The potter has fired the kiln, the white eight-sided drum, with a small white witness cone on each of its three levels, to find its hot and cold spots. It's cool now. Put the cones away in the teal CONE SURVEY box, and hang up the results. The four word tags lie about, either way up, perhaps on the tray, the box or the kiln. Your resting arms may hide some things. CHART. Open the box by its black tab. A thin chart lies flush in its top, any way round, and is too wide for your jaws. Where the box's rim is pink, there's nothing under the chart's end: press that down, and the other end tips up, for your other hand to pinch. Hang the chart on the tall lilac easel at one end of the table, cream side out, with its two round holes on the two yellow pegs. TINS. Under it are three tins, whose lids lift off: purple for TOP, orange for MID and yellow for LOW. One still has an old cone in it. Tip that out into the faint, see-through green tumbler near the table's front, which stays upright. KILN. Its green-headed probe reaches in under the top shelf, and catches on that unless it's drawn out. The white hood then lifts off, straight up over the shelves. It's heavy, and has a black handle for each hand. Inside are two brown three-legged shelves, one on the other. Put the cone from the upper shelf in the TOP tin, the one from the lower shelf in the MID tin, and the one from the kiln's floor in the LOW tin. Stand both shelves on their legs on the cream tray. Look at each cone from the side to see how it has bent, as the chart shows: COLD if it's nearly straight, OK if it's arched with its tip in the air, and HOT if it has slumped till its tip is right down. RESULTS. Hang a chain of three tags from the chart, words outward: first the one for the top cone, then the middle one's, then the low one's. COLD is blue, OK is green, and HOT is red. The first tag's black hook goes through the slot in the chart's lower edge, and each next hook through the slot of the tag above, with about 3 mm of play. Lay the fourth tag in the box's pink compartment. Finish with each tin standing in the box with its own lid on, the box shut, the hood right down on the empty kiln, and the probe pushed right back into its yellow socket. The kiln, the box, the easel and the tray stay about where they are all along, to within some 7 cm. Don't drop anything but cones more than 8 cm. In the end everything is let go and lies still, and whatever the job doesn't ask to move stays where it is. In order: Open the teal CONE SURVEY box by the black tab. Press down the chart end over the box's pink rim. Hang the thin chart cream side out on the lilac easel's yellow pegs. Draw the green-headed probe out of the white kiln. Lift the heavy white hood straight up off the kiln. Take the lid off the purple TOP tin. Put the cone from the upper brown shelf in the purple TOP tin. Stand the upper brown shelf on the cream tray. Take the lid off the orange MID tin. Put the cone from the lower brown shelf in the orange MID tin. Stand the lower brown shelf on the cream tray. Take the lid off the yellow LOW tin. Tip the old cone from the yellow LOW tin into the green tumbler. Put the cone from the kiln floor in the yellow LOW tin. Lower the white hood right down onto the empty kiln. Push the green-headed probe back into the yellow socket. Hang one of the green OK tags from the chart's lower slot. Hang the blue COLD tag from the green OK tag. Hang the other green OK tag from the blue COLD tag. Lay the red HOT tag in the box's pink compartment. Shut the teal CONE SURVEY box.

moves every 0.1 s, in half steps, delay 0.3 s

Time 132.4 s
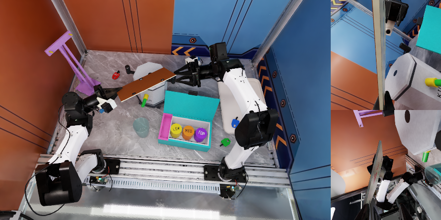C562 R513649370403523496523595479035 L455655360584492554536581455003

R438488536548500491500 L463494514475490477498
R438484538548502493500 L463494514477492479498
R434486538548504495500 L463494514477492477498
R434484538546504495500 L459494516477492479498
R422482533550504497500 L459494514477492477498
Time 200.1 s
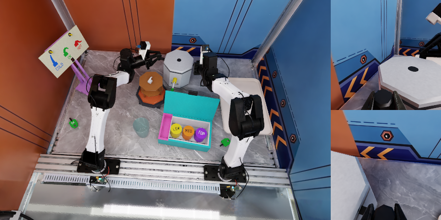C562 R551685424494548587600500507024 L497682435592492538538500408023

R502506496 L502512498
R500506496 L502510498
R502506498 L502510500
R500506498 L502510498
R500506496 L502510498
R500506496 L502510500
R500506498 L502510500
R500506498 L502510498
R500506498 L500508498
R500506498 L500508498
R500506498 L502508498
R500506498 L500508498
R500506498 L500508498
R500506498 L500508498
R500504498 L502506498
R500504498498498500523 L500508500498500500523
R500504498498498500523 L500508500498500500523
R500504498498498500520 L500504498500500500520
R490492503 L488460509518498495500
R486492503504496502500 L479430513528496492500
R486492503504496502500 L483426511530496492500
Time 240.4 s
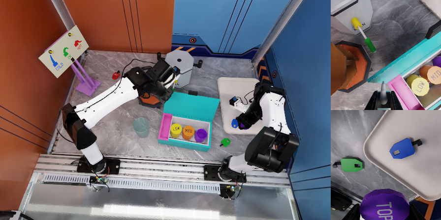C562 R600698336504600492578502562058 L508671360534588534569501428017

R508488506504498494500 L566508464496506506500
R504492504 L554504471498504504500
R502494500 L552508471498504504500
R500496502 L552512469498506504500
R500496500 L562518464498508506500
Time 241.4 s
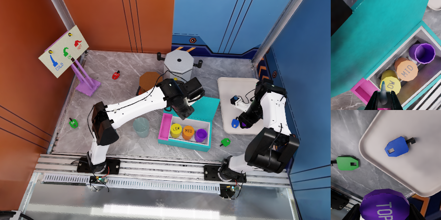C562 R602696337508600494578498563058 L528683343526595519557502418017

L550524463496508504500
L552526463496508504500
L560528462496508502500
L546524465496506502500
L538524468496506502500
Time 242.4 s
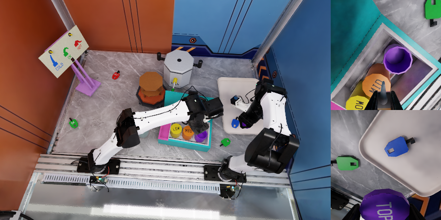C562 R602696337508600494578498563058 L542696331519598511547501412017

L525502486
L523502489
L521504487500502500500
L523504487
L521502489
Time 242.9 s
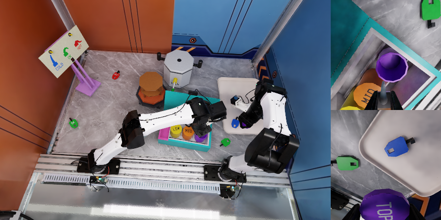C562 R602696337508600494578498563058 L545700329518598510545501411017

L511500489
L510494493
L512492495
L512492495
L512492495
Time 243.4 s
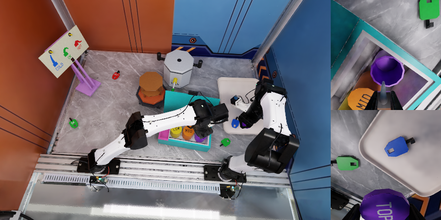C562 R602696337508600494578498563058 L547702328516598509544501410017

L510494495
L506498498
hold
hold
hold
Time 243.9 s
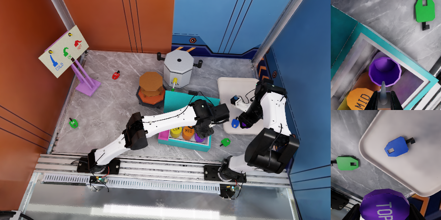C562 R602696337508600494578498563058 L548701327518598509544500410017

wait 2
L512514505502504496500
L521526509502506494500
L527536510504506492500
L520534507502506494500
L514534505502506496500
L510528503502506498500
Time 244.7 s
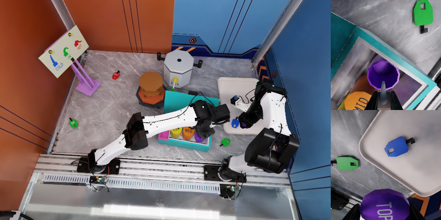C562 R602696337508600494578498563058 L550702328520597510544500410017

L506528504
L506522504
L502524502
L498524502500504502500
L494526500
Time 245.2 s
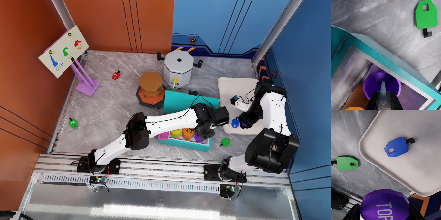C562 R602696337508600494578498563058 L551707328521597510543500410017

L496518500
L496516500
L500506502
hold
hold
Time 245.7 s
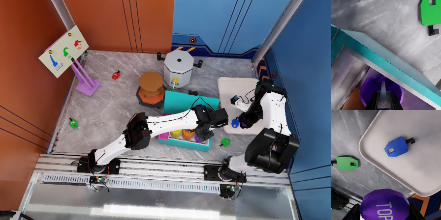C562 R602696337508600494578498563058 L550711328519598509543500410017

hold
L498496502
L500492502500502498514
L500490502500500498509
L500488502
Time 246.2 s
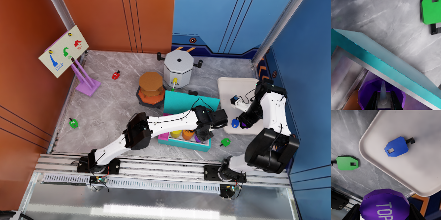C562 R602696337508600494578498563058 L550713328519598509541501409019

L500488502
L500488500
L500488500
L500488502
L500488500
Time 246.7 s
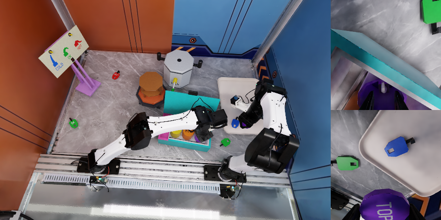C562 R602696337508600494578498563058 L550712328519598509541500409027

L500490500
L500490500
L500490500
L502494500
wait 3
L500506500
L500506500
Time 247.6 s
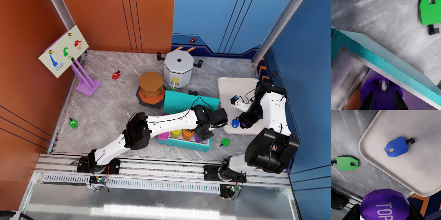C562 R602696337508600494578498563058 L551711328520597509541500409027

L500504500
L500504500
L500504500
L500504500
L498476500
L498446500
L487428513502500494500
L467438522501500490500
L449464525502500492500
R477492481500496504500 L446458535503498486500
R454486465502490508500 L456446543509500475500
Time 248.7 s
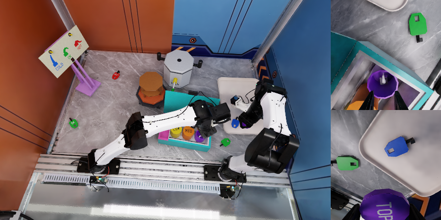C562 R602696337508600494578498563058 L548699330524596510542499409027

R435480446505486512500 L455450545508500473500
R439480452505488512500 L470466536509502477500
R436486464503490510500 L470474536509504477511
R430494476501492510500 L464480534511504477511
R420498477501494510500 L446484537511504477507
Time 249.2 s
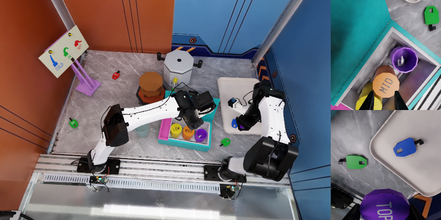C562 R596693332506600498575497566058 L536690338532594513546497411027

R439498480502498508500 L462478534511504479500
R437498484500500508500 L464472536513504475500
R429502490498498508500 L462476534514504473500
R415506493496494508500 L444486533514504473500
R434506494496498506500 L460484532515504477500
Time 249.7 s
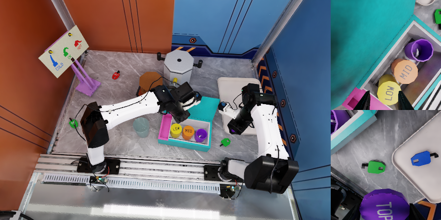C562 R582691329503600501569497573058 L523686345542589518548496412037

R436506496498500506500 L466478534516504473500
R430508500500498506500 L464480534518504471500
R418508505500492506500 L446488535518504471500
R432508508500496506500 L458484533517502475500
R436512508500494506500 L464478532520504473500
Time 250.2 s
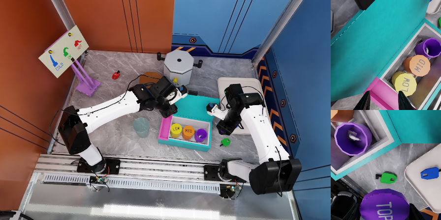C562 R569691329502600501563498578058 L511684350551583524549495413037

R432514508502490506500 L462482534524502471500
R420516505502482506500 L446490535524500471500
R434516504500486506500 L460488534523500475500
R458510506500496506500 L466484534526500472500
R480504507502502506500 L462488536528500472500
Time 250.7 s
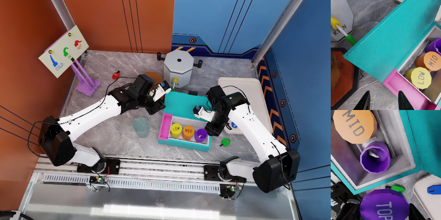C562 R556694328501600500553499585058 L496682357559573534554495416037

R488500507 L446496537530496472500
R490500505 L441496546532492472500
R492500504 L447498547535494474500
R492500504 L451502547535494476500
R492500502 L466498538531496480500
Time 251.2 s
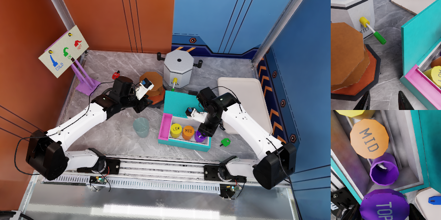C562 R552695328500600500550499586058 L482683363564560547562496421037

R494500502 L478500535529498484500
L486498535525500486500
L486504535521498489500
L488514531517498491500
L493518522514500491500
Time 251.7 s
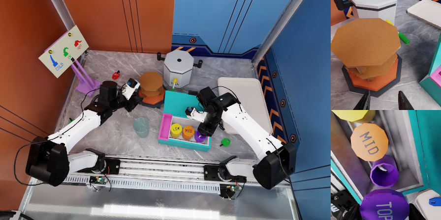C562 R551695329498600501551500586058 L471687371564548560569498428037

L495516518512500493500
L497510516512500493500
L497510514510500493500
L497512512508500494500
L497514510506502494500
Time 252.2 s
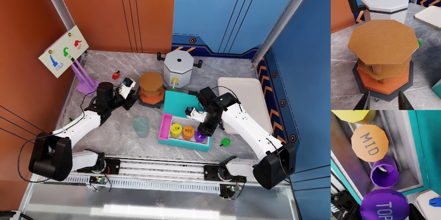C562 R551695329498600501551500586058 L468689375563544564571499430037

L500514508506502496500
L500514506506502496500
L504512504506502496500
L504510502506502496500
L504510500504504498500
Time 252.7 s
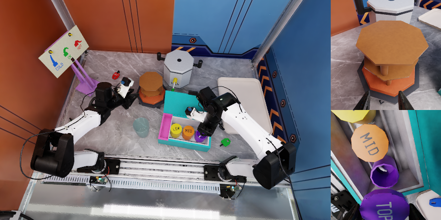C562 R551695329498600501551500586058 L466690377563542566573499431037

L504508500
L504510500
L506510500
L504508500
L504504500
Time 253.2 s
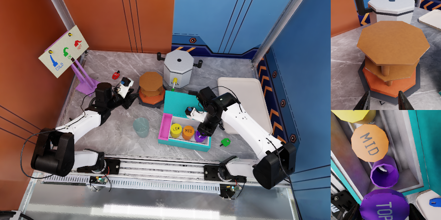C562 R551695329498600501551500586058 L466690377563541566573499431037

L502496502
L502496502
hold
hold
hold
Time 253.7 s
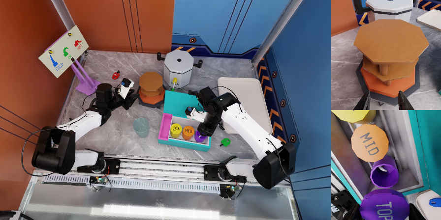C562 R551695329498600501551500586058 L467691377564540566572499430037

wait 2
R496516506502500500500
R493534512504500502500
R495548510
R496554506
R496542506
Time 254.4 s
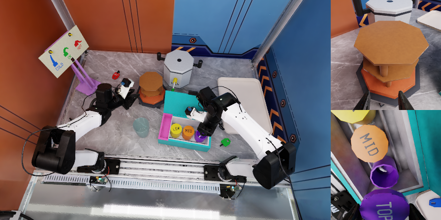C562 R550696330498600502551499586058 L467691377564539566572499430037

R496534506
R498530502
R500530498500500500500
R502528496
R502524496
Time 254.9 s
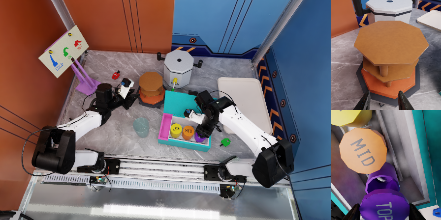C562 R550703330498600502551499586058 L467691377564539566572500430037

R502524494498500498500
R504526492
R504522494
R504518494
R502510496
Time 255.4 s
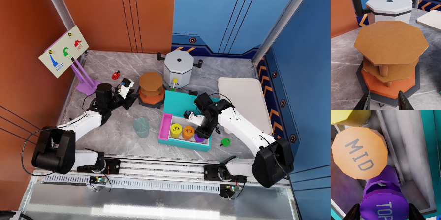C562 R550707330498600502551500586058 L467691377564539566572500430037

R502510496
R502510494
R502510494
R502508494
R502504496
